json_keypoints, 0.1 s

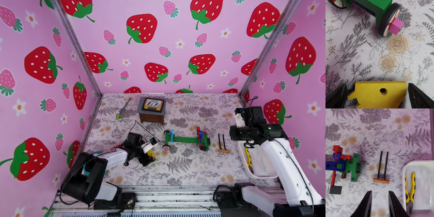R 260 -297 219, 50 -1 -87, -1 -100 0, 27. L 245 141 17, 28 -54 -79, -87 -48 1, 91. Camera -122 61 885, 64 0 -77, -1 -100 -1
{"right": {"points": [200.2, -295.8, 323.3, 259.9, -273.0, 219.1, 259.7, -320.1, 219.3]}, "left": {"points": [210.7, 205.3, 112.6, 196.3, 114.2, 18.0, 293.2, 167.7, 16.4]}}

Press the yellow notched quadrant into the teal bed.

{"right": {"points": [206.0, -290.5, 329.8, 262.5, -245.1, 224.7, 266.8, -332.4, 225.7]}, "left": {"points": [209.6, 207.6, 118.4, 195.4, 116.3, 23.9, 292.2, 170.0, 22.3]}}
